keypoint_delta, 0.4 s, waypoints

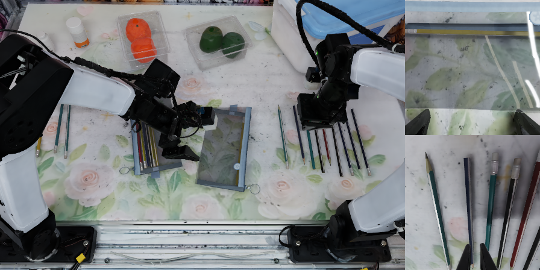R 267 658 392, -7 100 5, 100 7 -2, 11. L -1 691 364, 68 72 -11, -16 0 -99, 90. Camera 704, 2 88 48, 100 -2 0

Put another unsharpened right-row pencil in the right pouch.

R505506503523504490514499489 L500500500500500495502500504
